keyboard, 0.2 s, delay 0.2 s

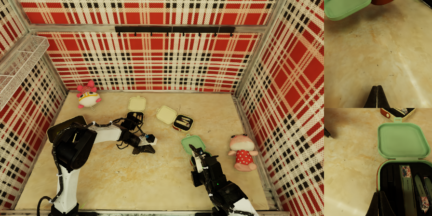R 159 804 323, -25 71 66, 94 2 33, 2. L -42 853 429, 79 57 -21, -25 -1 -97, 0. Camera 883, 1 76 64, 100 -1 0

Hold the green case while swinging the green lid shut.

R> d2 f2 s5 k1 q15 x2
